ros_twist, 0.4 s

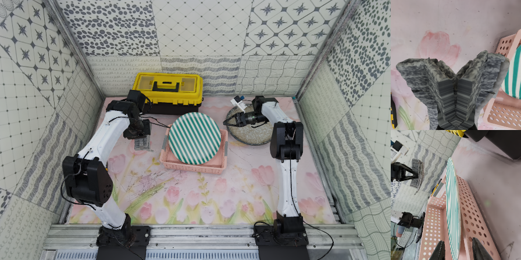R 472 -122 113, -6 97 -24, 54 -17 -82, 32. L 364 253 172, 22 4 -97, 15 -99 0, 10. Camera -123 20 933, 56 0 -83, 0 -100 -1

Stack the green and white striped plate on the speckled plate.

right_twist: {linear: {x: -0.006, y: 0.033, z: -0.005}, angular: {x: -0.01, y: 0.02, z: 0.06}}
right_gripper: {position: 0.033}
left_twist: {linear: {x: 0.003, y: -0.018, z: -0.003}, angular: {x: 0.00, y: -0.01, z: -0.01}}
left_gripper: {position: 0.000}
